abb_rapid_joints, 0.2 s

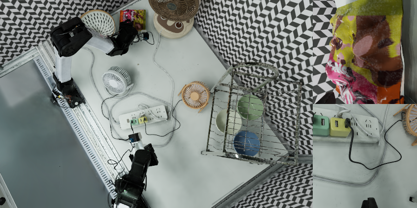R joints 37 44 39 -44 1 -39, 193 -163 162, 52 37 -77, 85 -34 41, 0. L joints 1 117 50 28 -45 62, 436 431 37, 53 71 -47, -30 -36 -88, 64. Camera 214 -183 1089, 11 17 -98, 84 -54 0
T_ROB_R: MoveAbsJ [36.6,44.2,39.5,-44.4,0.9,-38.8], vmax, fine, tool0;
T_ROB_R: g_MoveTo 0.0;
T_ROB_L: MoveAbsJ [1.1,116.8,49.6,27.6,-44.7,61.7], vmax, fine, tool0;
T_ROB_L: g_MoveTo 64.1;

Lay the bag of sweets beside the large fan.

T_ROB_L: MoveAbsJ [-3.2,111.9,45.7,23.9,-47.2,57.5], vmax, fine, tool0;
